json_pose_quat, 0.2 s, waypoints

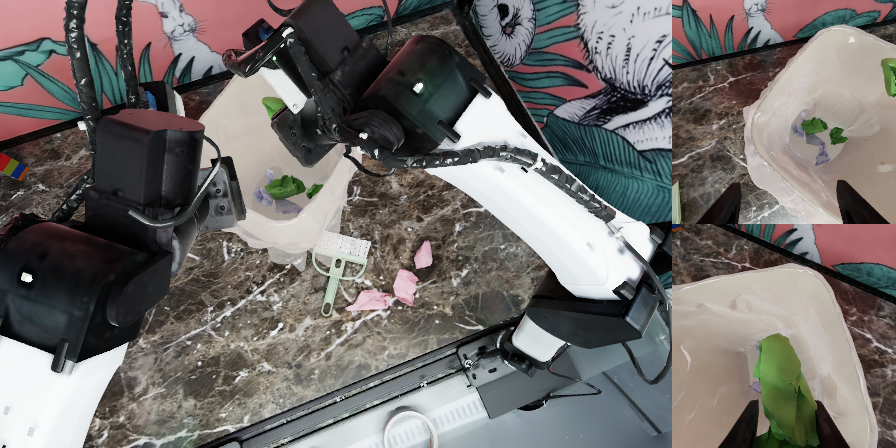R 402 -60 299, 53 26 -81, 43 -90 -1, 36. L 360 79 316, 63 -13 -77, -21 -98 -1, 64. Camera 131 -10 750, 26 -10 -96, -36 -93 0
{"right": {"position": [0.402, -0.060, 0.299], "rotation": [0.072, -0.927, -0.211, -0.302], "gripper": 0.036}, "left": {"position": [0.360, 0.079, 0.316], "rotation": [0.032, 0.935, -0.102, 0.338], "gripper": 0.064}}

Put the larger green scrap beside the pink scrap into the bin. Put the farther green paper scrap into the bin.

{"right": {"position": [0.406, -0.036, 0.276], "rotation": [0.047, -0.935, -0.149, -0.318], "gripper": 0.031}, "left": {"position": [0.341, 0.119, 0.303], "rotation": [0.026, 0.937, -0.089, 0.338], "gripper": 0.056}}
